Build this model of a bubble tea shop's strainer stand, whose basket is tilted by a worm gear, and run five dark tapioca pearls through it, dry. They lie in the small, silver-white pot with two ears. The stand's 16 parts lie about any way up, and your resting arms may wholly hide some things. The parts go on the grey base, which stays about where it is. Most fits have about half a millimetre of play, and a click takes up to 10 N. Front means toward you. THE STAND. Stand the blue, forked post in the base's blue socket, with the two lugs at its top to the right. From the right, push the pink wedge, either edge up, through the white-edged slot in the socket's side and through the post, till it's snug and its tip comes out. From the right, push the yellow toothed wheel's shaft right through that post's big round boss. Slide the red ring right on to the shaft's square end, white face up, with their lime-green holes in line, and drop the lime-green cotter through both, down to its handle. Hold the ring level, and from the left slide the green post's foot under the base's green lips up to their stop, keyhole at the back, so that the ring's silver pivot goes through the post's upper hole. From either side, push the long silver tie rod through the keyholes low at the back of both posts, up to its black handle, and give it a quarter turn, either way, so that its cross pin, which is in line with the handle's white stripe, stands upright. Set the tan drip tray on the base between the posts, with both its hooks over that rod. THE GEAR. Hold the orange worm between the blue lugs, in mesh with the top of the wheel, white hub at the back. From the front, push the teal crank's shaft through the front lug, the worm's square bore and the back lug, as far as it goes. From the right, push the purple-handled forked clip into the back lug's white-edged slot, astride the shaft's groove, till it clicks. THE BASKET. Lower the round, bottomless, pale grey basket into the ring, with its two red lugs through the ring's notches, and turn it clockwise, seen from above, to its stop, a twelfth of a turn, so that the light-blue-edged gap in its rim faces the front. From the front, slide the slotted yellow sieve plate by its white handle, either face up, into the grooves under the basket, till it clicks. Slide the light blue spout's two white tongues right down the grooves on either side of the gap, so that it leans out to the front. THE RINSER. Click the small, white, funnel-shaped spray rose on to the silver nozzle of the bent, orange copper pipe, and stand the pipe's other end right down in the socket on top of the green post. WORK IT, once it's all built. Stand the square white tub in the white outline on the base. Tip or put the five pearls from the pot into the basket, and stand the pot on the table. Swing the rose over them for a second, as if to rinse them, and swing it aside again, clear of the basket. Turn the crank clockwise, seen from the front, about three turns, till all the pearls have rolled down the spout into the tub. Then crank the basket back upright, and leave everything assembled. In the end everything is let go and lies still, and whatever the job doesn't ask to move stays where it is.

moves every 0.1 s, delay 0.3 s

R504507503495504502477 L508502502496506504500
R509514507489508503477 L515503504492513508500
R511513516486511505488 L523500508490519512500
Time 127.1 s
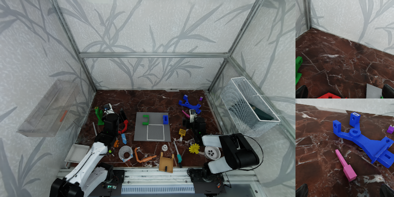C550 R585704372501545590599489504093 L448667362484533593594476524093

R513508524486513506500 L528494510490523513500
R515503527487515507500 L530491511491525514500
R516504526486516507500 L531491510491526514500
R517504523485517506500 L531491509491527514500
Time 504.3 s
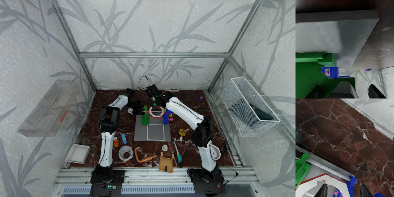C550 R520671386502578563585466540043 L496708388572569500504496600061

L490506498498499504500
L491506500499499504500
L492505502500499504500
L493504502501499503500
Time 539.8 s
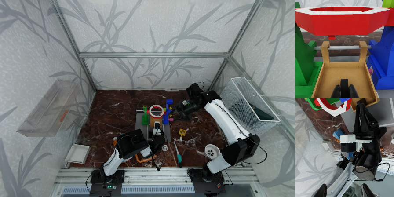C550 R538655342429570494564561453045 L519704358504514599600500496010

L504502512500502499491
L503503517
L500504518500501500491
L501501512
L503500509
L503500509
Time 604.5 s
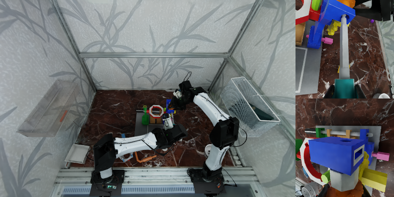C550 R544676374451586516586550499037 L545675338537561570587450498023

L501501505
L501501506
L501501505
L501501505
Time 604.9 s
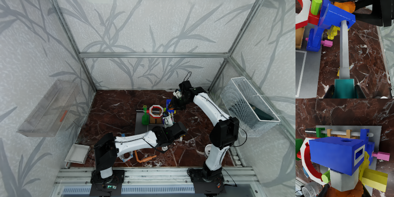C550 R544676373450585516586550499037 L545675341537561570587450498023

L501502505
L501502505
L501501507
L501501507
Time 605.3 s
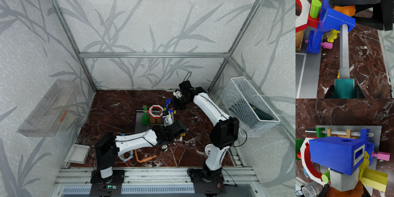C550 R543676373450585516586550499037 L545674342537561570587450498023

L501502505
L501502505
L501502506
L501502505
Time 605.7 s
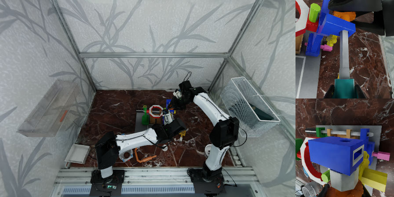C550 R543676373450585515586551499037 L545674345537561570587450498023

L501502506
L501502507
L501502506
L501503506
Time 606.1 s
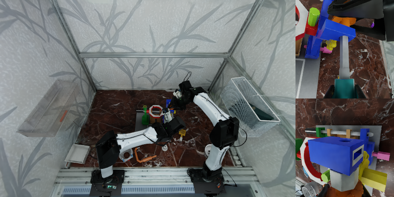C550 R544676373450585515586550499037 L545674347537561570586450498023

L501503506
L501503505
L501502506
L500503507
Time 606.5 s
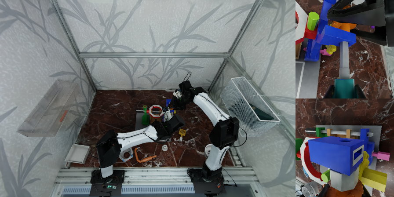C550 R544676373450585515586550499037 L545674349537561570587450498023

L501502507
L500502505
L500503503
L500503501
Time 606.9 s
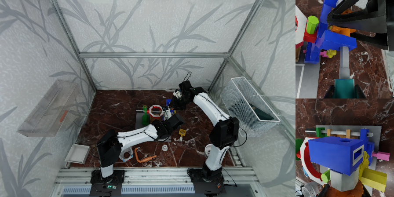C550 R544676373450585516586550499037 L545674351537561570587450498023

L500503501
L500503500
L500503500
L500503500
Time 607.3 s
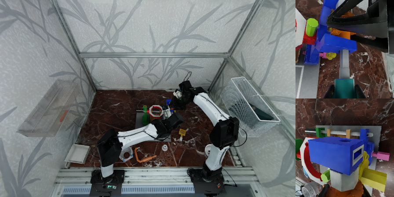C550 R544676373450585516586550499037 L545674352537561570587450498023

L500502500
L500502500
L500502500
L500502499
L500502499
L499502499
L499502499
L500502499
L500502499
L500502499
L500502499
L500502499
L500502499
L500502500
L500502500
L500502499
L500502499
L499502499
R500500500500500500535
R500500501500500500535
R500500501500500500530
R502501502
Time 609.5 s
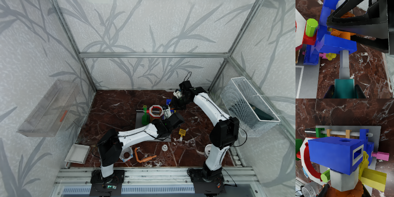C550 R544676374450585516586550499039 L545674352537561570587450498023

R503502502
R503502502
R503502502
R503502502
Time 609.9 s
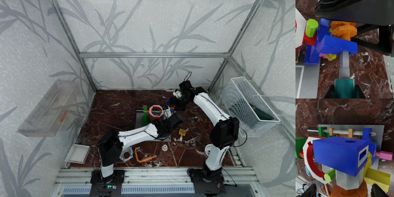C550 R543675373449584515585552499071 L545675352537562570587450498023

R502502502
R502502501
R501502500
R501502500
R500502500
hold
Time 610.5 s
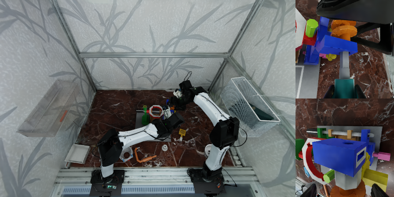C550 R544675374450585516586551499071 L545675352537562570587450498023

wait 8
L499500501500500502490
L500500502
L501499503
L501498503
L501498503500500500490
L501498504
L502498504
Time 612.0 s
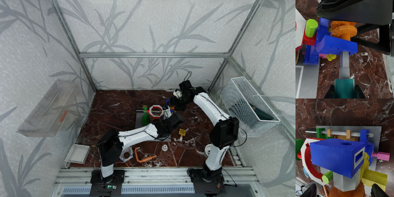C550 R544675374450585516586551499071 L545675352537561570587450498023

L502499505
L502498506
L502499507
L502500508
L502500509
L501500510
L501500510
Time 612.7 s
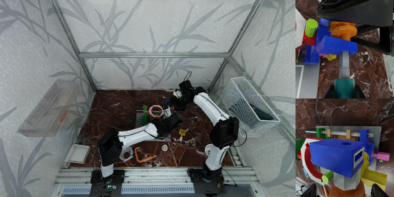C550 R544675374450585516586551499071 L545675353537562569587450498023

L501500509
L501500509
L501500508
L501500507
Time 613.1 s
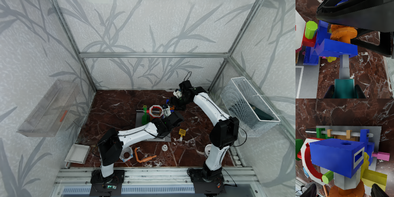C550 R544675374450585516586551499071 L545675353538563568586450499023

L501500507
L501500507
L501500506
L501500504
L501500502
hold
